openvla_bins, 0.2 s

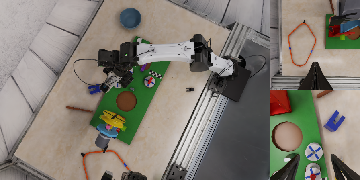R -89 -46 778, -26 39 88, -78 -62 4, 79. L -37 322 613, -36 -7 93, 44 -89 11, 0. Camera 845, 0 -13 -99

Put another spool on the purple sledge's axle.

128 128 128 128 128 128 217 128 128 128 128 128 128 0
